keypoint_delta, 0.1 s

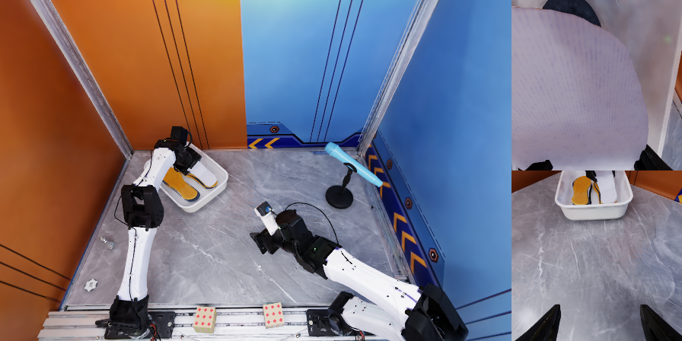R 13 724 374, -56 57 60, 73 0 69, 75. L -289 809 730, 12 89 45, 63 -41 66, 62. Camera 878, -1 76 65, 100 1 0

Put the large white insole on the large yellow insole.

R500500500497500497503500503 L497514500484512485508493510
